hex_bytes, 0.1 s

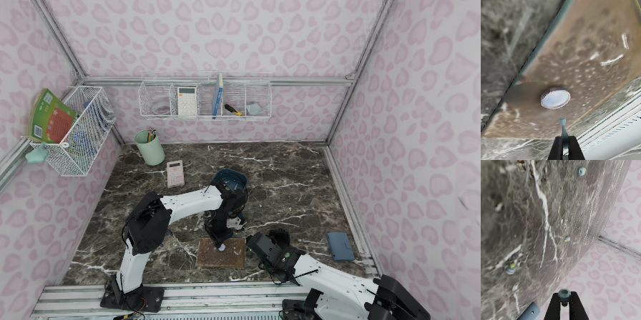R 153 786 313, 27 57 77, -7 -79 61, 9. L -85 826 281, -8 91 -41, 61 -28 -74, 8. Camera 877, 0 76 64, 100 0 0

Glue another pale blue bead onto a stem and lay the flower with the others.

8098077FD800800800FFF8047FE7FD800800800FFF
